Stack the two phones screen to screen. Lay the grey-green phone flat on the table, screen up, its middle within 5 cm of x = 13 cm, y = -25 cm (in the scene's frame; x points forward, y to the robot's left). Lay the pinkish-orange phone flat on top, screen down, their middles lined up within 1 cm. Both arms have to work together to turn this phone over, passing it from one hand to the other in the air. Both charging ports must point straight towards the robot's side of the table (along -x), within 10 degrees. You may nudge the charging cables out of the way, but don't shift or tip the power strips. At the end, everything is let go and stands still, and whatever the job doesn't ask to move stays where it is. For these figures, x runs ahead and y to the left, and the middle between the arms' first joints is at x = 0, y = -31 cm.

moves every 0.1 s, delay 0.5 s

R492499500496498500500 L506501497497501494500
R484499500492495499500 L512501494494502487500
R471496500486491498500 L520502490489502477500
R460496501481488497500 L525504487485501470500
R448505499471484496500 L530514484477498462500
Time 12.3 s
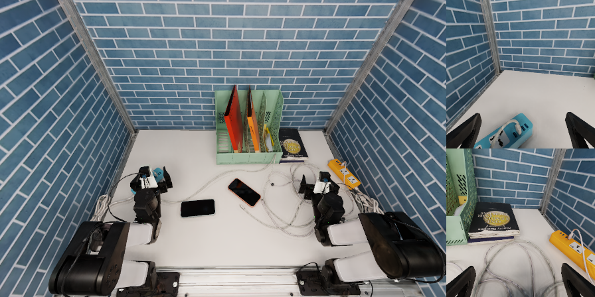C550 R600672354523513597596484479091 L430660356474507596597501526090

R443516495463482493500 L532527479470496457500
R434526491454479490500 L533538474463491454500
R428531486449477488500 L533543469458488453500
R424535482447475486500 L533545466456483454500
R424540476445475484500 L533543464455479455500
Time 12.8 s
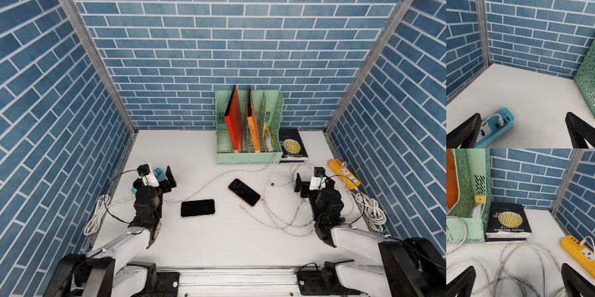C550 R588665355510522597598481494091 L439655353483518597595477521090

R428545472445475483500 L533545463454475457500
R430544470447475482500 L532544462454472460500
R442547469451477483500 L530543463454468463500
R452549467454478483500 L529542464454465466500
R474548468464483485500 L524540468456464472500
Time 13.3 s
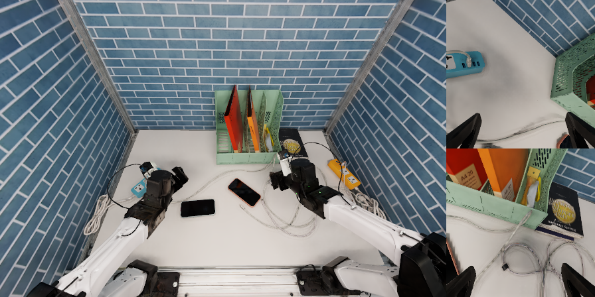C550 R556667357488566574590476536091 L454663348498561579568443546090

R489543470472487488500 L520538471458465477500
R501526473482492492500 L513534476467472483500
R502510482489495496500 L509531480475479489500
R500500489494496498500 L504518484485486493500
R498498492496497499500 L501509488490491496500
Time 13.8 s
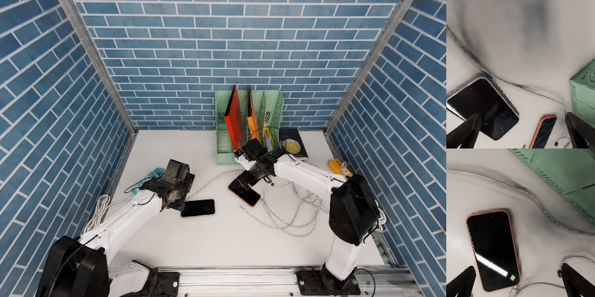C550 R529684355488596525572491569091 L466680339512591539520460589090

R499499493497497499500 L499503490494495498500
R499501493497498499500 L497503491495496499500
R499501494497498499500 L497503491495497500500
R499501495 L496503491495498500500
R499501497 L497503492495499501500
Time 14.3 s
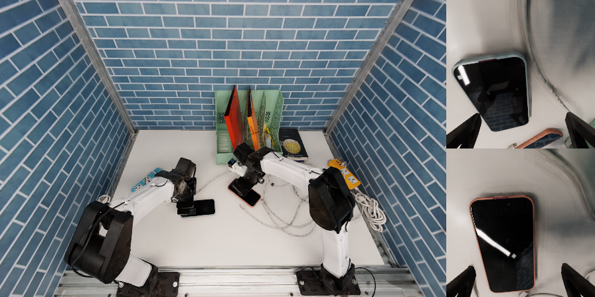C550 R529690350493599512568496573091 L471690335519597518494483598090

R500502498 L497503492496499501500
L498503494497500501500
L499502496
L499502498
L499501499
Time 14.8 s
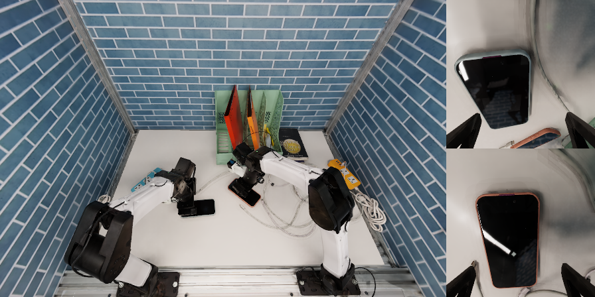C550 R529689348493599510567497574091 L471690334520597516490485598090

hold
hold
hold
hold
hold
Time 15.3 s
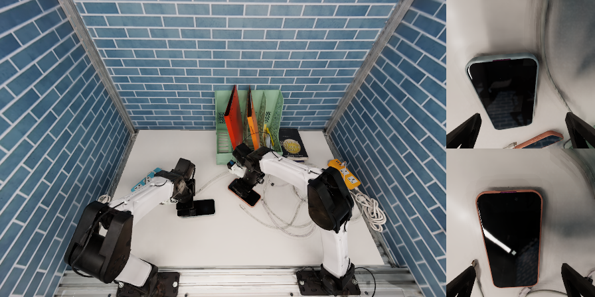C550 R529690348494599509567498575091 L470690332519597514490488599090

hold
R500509497498500498500 L499507497497499501500
R500518493495499496500 L498513493493497502500
R501524491494499495500 L497519491491497503500
R504525491494500495500 L497520490491498503500
R506521492495500496500 L498518492492498503500
R507518494495501496500 L498517492493498503500
R507518493495501496500 L498515492493499502500
R507519493495501496500 L498514493494499502500
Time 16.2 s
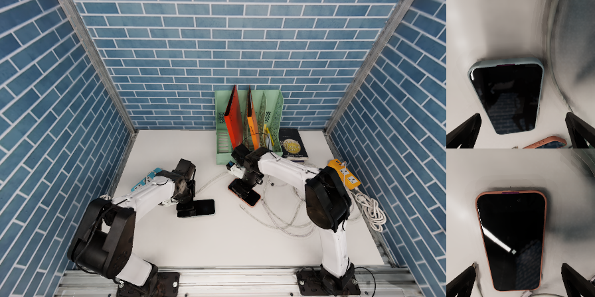C550 R529693347495600507566498575091 L470693331518598510490492599090

R507517493495501496500 L499510494495499502500
R507518493495501496500 L499510494495499502500
R508521492494501496500 L498510494495499502500
R509524491494501495500 L498511493495499502500
R509524491494501495500 L498511493496499502500
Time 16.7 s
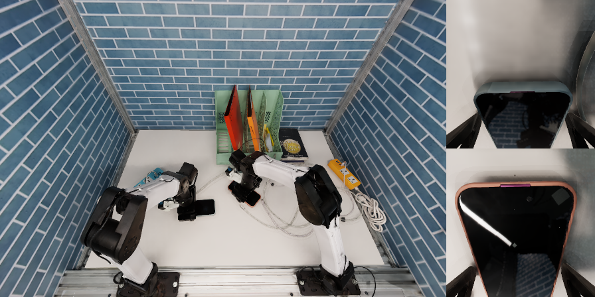C550 R529700345499600501565500576091 L469700328515599500489501599090

R508524491495501496500 L498511493496499502500
R508524491495501496460 L498511493496499502460
R509524491495501496460 L498511493496499502460
R510522490494501496460 L498511491495499502460
R509522490494501496460 L498511491495499502460
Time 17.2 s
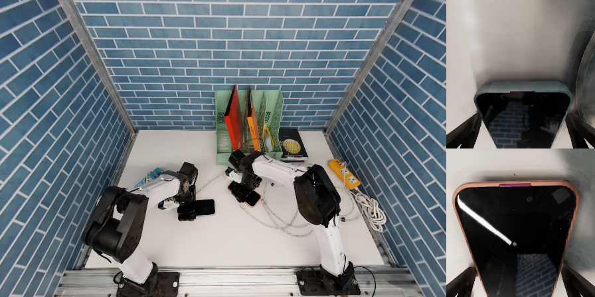C550 R529700345500600500565500576091 L469700328514599500489502599090

R509522490494501496460 L498511491495499502460
R507503494497501498490 L498498492495499502490
R504484497500501500490 L497486492495499502490
R508471498 L503478483496512502490
R513459499501501501490 L510471476498526501490
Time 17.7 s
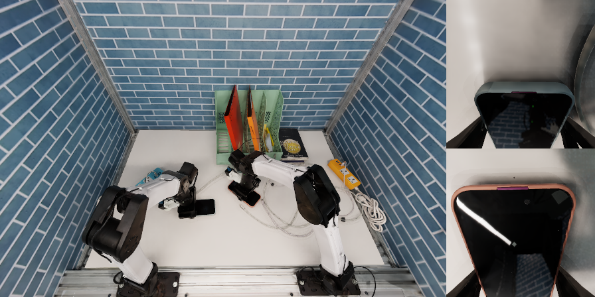C550 R529700345500600501565499576074 L469700329515599500489501599074

R519451500502501502490 L523468474502543499490
R523447500504500503490 L535465474505556497490
R520460499503500502490 L543469478507562495490
R515478496501500500490 L545474480507565495490
R510491494 L546480480506565494490
R508495493 L546485481506566495490
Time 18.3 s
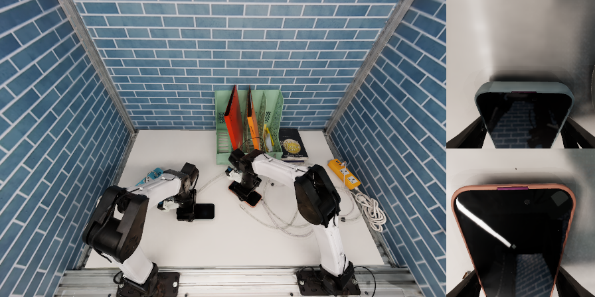C550 R530697344501600499565500576074 L469698323512599492500508600074

R507495494 L544494482505564495490
R507495494 L541500483505562496490
R507495495 L532506488504554496490
R507495495 L526510494505546495490
R505493496 L517509500504530496490
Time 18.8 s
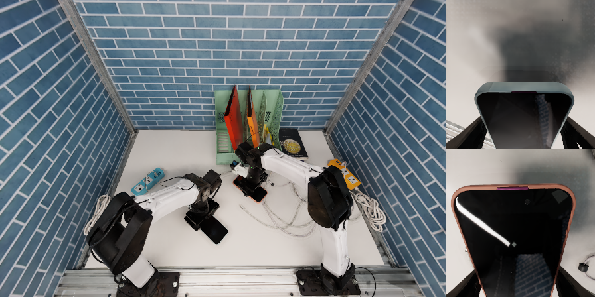C550 R534688345499600501566500575074 L486692313507599488571504571074

R504492499 L511508505503518497490
R502491501 L506505505502509499490
R501493501 L504504505502506500490
R501497501 L504504504501504500490
L504506504501503501490
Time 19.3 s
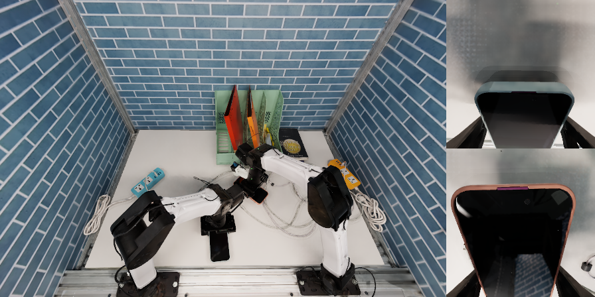C550 R536689344501600499566500576074 L499698304499599483600502505074

R501502501 L504502504502503499517
L504499504503502498517
L505492505505502496515
L507486506507502494500
L505469506515502496500
